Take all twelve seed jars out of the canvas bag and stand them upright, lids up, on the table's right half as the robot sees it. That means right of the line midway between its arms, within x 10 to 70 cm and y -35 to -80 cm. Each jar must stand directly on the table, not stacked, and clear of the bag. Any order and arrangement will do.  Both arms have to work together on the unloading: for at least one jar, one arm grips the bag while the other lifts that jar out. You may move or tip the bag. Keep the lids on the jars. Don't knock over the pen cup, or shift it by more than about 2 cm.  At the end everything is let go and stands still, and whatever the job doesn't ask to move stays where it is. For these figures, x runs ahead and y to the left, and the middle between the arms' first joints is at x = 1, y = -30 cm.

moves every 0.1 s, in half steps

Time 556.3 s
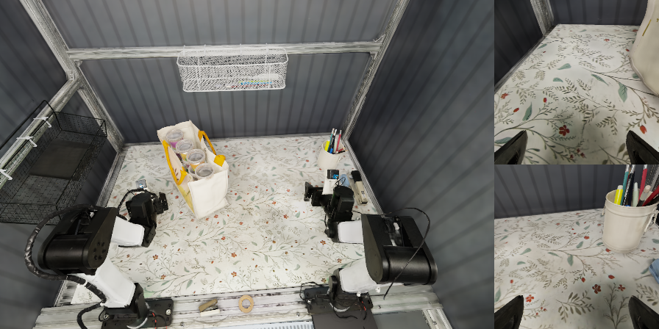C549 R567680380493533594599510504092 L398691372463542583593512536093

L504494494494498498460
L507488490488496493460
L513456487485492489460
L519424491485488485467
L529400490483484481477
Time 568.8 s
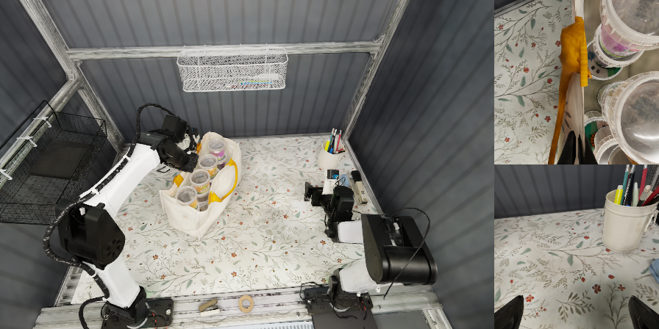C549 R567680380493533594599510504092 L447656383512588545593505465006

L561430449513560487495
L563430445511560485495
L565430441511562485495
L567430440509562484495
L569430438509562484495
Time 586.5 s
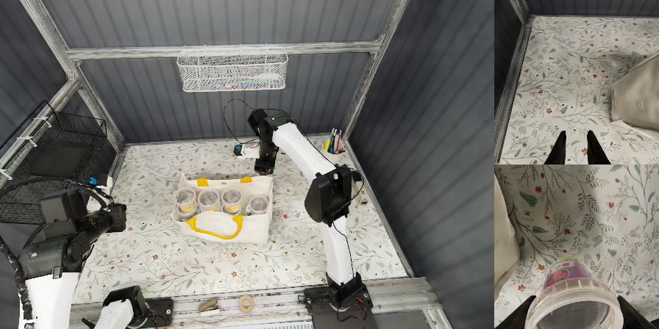C549 R514666389495598521518481596069 L408641331494566575600500508021

R490568532502502502500
R490568530
R488566531506502504500
R488558533508502506500
R486548537512502507500
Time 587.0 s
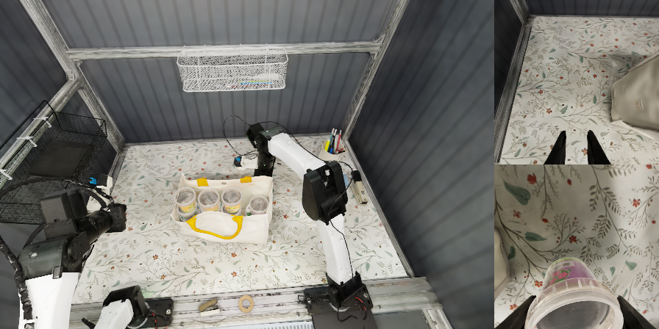C549 R514682390498599516518484597069 L408641331494566575600500508021

R486536535514502509500
R488530533514502509500
R488522531514502509500
R490518530512502507500
R493512524510502507500
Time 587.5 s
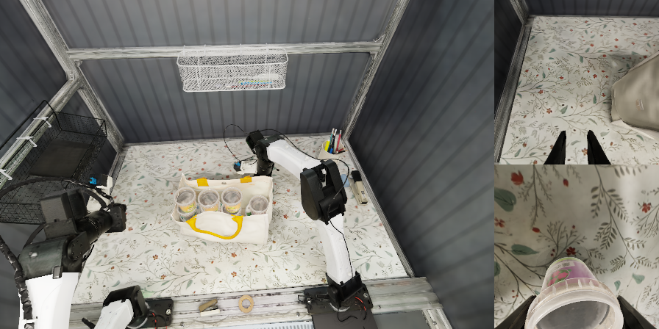C549 R513689391496598519518482597069 L408641331494566575600500508021

R495510520508502504500
R497504518506502504500
R497502516506502504500
R499504514504502504500
R502508508502502502500
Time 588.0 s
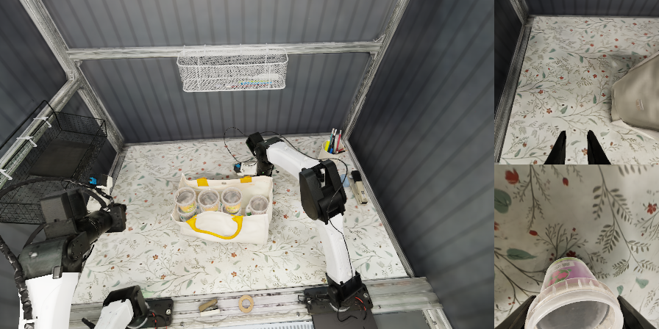C549 R513692391496598519518482597069 L408641331494566575600500508021

R502508506
R502504508
R499500512
R497494516506502504517
R497492516506502504517
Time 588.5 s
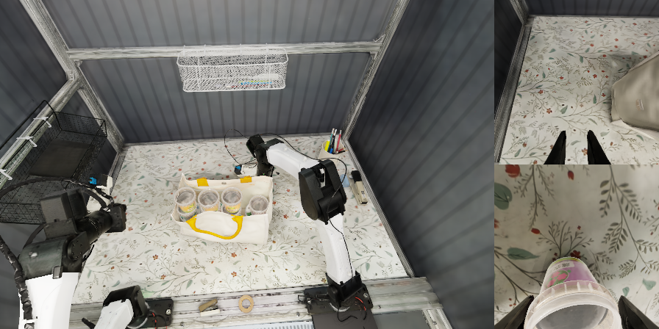C549 R514694391497598518518483597079 L408641331494566575600500508021

R497494516504502504511
R497494514
R497494512
R495494512
R495494510
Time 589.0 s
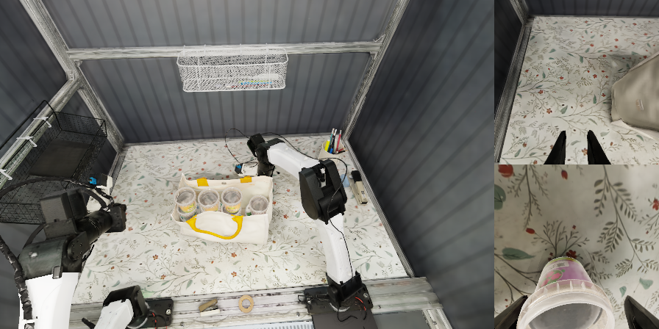C549 R514693392496598519519482597085 L408641331494566575600500508021

R494494506
R496496502
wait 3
R502484494
R505470490498500498500
R503444486
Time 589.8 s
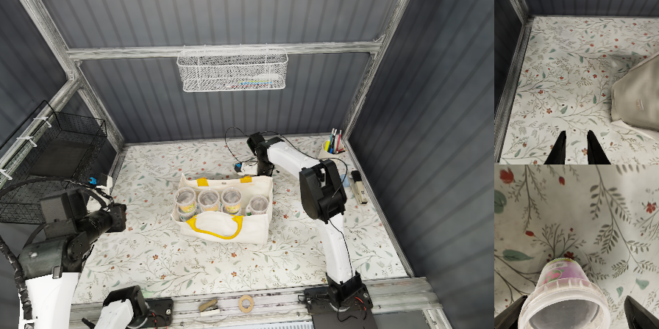C549 R513692392495598519519482596085 L408641331494566575600500508021

R501418482500498502500
R497406480502496506500
R495398476502494508500
R489370477503492514495
R483352477507490518495
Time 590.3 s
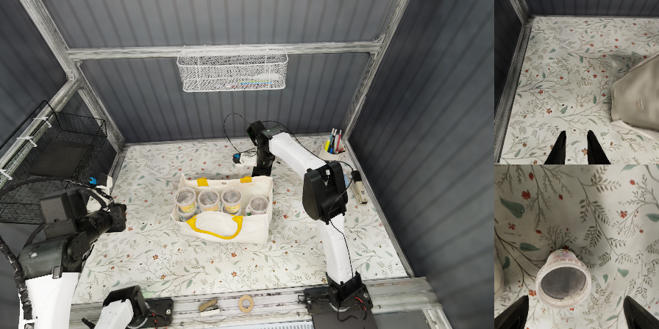C549 R511677393490597520519482596082 L408641331494566575600500508021

R480342471507490520500
R482344459507488520500
R479350445507490520500
R476360431507490520500
R470378416505492518500
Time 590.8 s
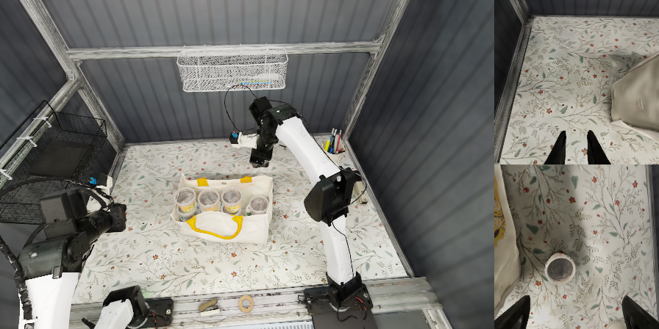C549 R506651391476593528517476596081 L408641331494566575600500508021

R465392408505492516500
R465416402501494514500
R467434402499498512500
R469456400496500508500
R471474400492500504500
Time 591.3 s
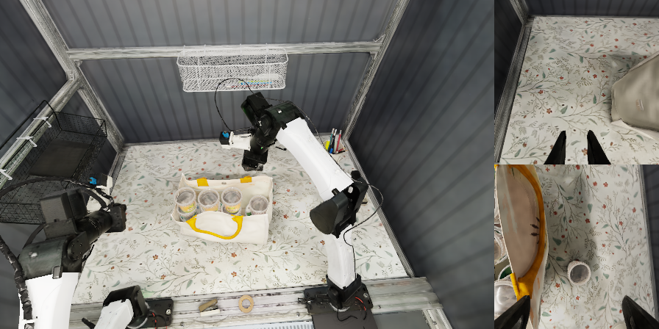C549 R499639375468591527514476596081 L408641331494566575600500508021

R471488402490500499500
R473496406490500497500
R481502415490502497500
R486500423492504496500
R499494448498506498500
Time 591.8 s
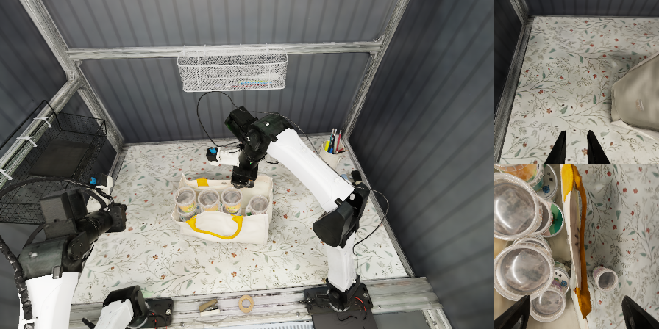C549 R491641360469593519511484598081 L408641331494566575600500508021

R500492458500504498500
R502494460500504498500
R502490470
R500492470500502498500
R500492472
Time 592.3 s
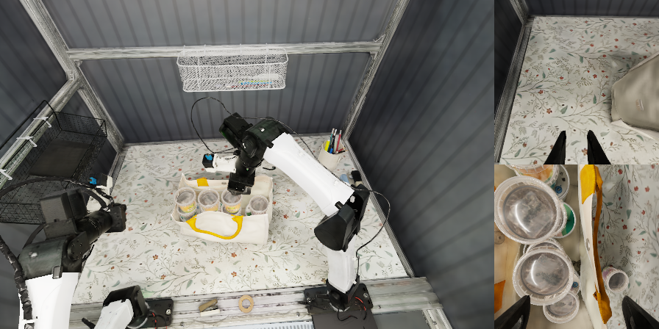C549 R490642355470594517511486598081 L408641331494566575600500508021

R503492474
R503494474500502498500
R503492476
R505488480
R503492476502502498500
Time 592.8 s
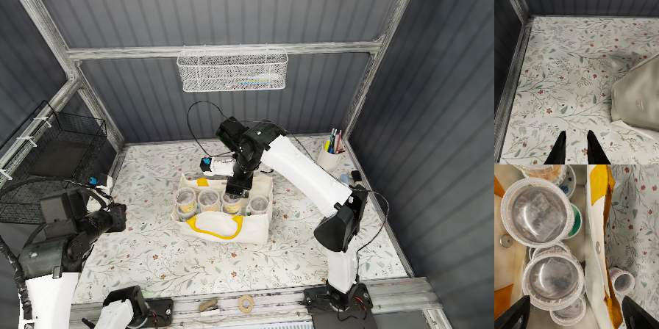C549 R488644353471595515511488599081 L408641331494566575600500508021

R503492476
R503494474502500496500
R503496474
R505492478
R509492482
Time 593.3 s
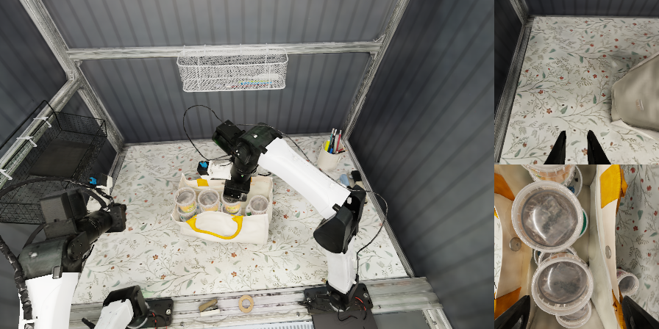C549 R487645350472595514510489599081 L408641331494566575600500508021

R511490487
R511488489
R511488489
R509486490
R506490492
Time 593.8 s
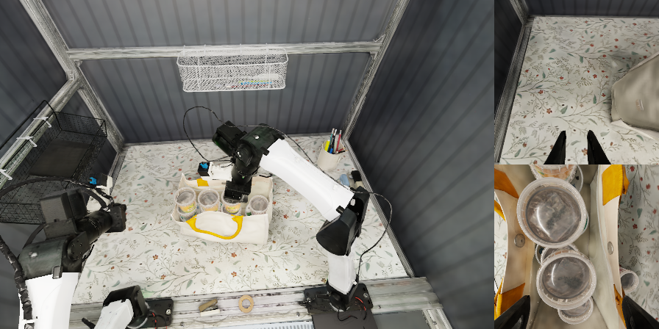C549 R488643349473595515510487599081 L408641331494566575600500508021

R504496496
hold
R498504502
R498504502
R498504502
R498504502
R498504500
R498504502
R498504502
R498504500
R498512496494502500505
R500522492490504499505
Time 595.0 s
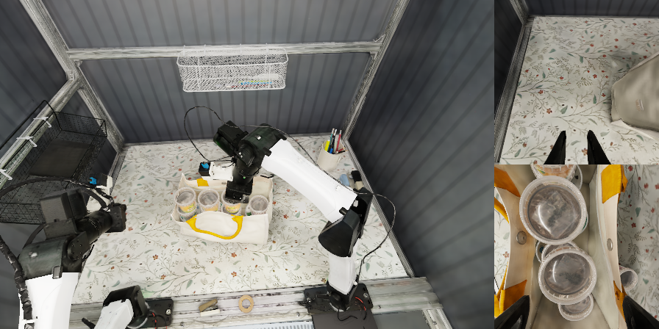C549 R489643349473595516511487599083 L408641331494566575600500508021

R499534490488506499500
R495536490488506501500
R488530495494504504500
R484522499498502506500
R482516501500502508500
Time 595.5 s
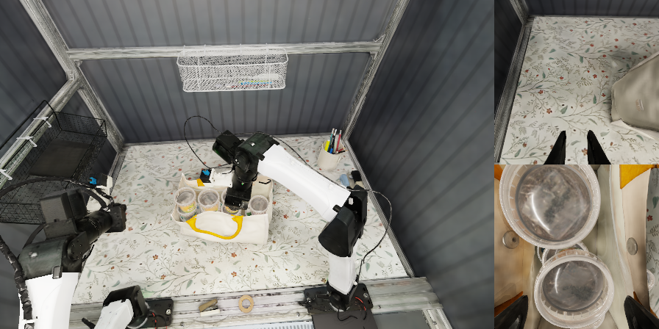C549 R489652348477597511513492599084 L408641331494566575600500508021

R482512501500500508500
R484508499500500506500
R486506499500500506500
R486508497
R488512497
